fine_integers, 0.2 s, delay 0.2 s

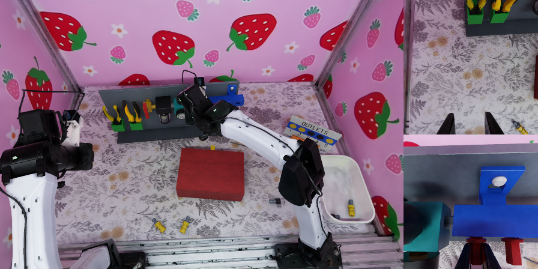R 454 18 194, 74 5 -67, 5 -100 -2, 14. L 252 344 263, 49 0 -87, -1 -100 -1, 30. Camera -90 42 874, 55 -4 -84, -5 -100 1
45379,1820,19417,-28347,-600,-12580,1371,25173,34356,26299,-30344,229,-8032,2985

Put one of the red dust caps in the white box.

42454,1555,19485,-28690,-655,-12258,706,25159,34350,26289,-30347,230,-8029,2992
